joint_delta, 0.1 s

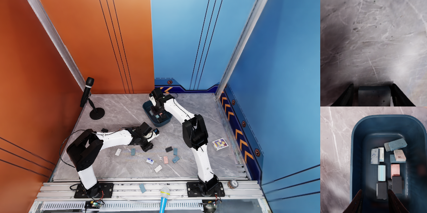R joints 30 126 112 -47 -2 -2, 472 -32 115, 40 26 -88, 52 -85 -1, 38. L joints -45 105 59 -22 4 11, 267 17 12, 21 -31 -93, -84 -55 -1, 57. Camera -126 -61 874, 64 0 -76, -1 -100 -1

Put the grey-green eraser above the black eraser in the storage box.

R497300264517500497501 L501512489494501505474
